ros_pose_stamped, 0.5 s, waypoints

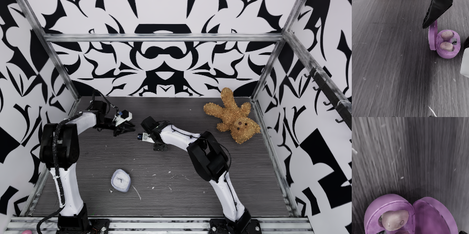R 408 2 37, 47 -4 -88, 88 -7 47, 80. L 447 158 87, 15 -85 -50, -99 -14 -7, 25. Camera -116 -61 891, 62 -1 -78, 0 -100 1
right_pose: {position: {x: 0.4079, y: 0.0022, z: 0.0375}, orientation: {x: 0.713, y: 0.657, z: 0.164, w: 0.180}}
right_gripper: {position: 0.0800}
left_pose: {position: {x: 0.4466, y: 0.1578, z: 0.0873}, orientation: {x: 0.642, y: -0.581, z: 0.395, w: 0.305}}
left_gripper: {position: 0.0255}

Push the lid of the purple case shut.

right_pose: {position: {x: 0.4063, y: 0.0034, z: 0.0354}, orientation: {x: 0.712, y: 0.658, z: 0.169, w: 0.180}}
right_gripper: {position: 0.0604}
left_pose: {position: {x: 0.4465, y: 0.1578, z: 0.0870}, orientation: {x: 0.642, y: -0.581, z: 0.395, w: 0.305}}
left_gripper: {position: 0.0245}
